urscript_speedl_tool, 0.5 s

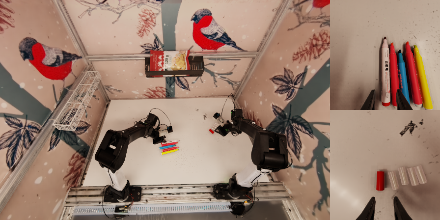R 361 822 493, -31 87 39, 79 0 62, 28. L -15 825 423, 57 82 8, 15 -1 -99, 28. Camera 881, -1 77 64, 100 1 0

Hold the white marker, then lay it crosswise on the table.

speedl(in_tool([0.024, -0.014, 0.041, -0.06, 0.08, -0.03]), a=5) # right
rq_move(181) # right
speedl(in_tool([0.012, -0.016, 0.039, 0.06, 0.05, 0.05]), a=5) # left
rq_move(179) # left
